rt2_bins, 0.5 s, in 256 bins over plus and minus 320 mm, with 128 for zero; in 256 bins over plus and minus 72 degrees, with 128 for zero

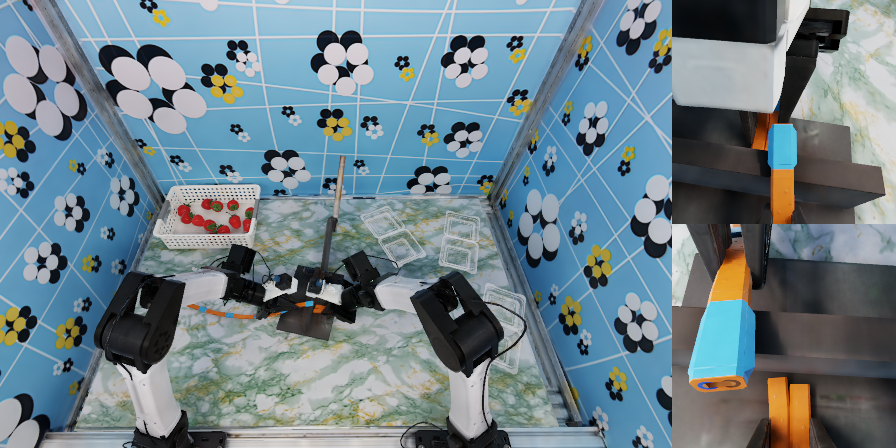R 324 -9 23, 10 65 -75, 99 -15 0, 21. L 315 72 61, -6 -86 -51, -100 6 2, 11. Camera -91 -39 909, 62 0 -78, 0 -100 -1

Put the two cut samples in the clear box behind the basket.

0 143 104 149 127 129 125 210 128 128 128 128 128 128 239
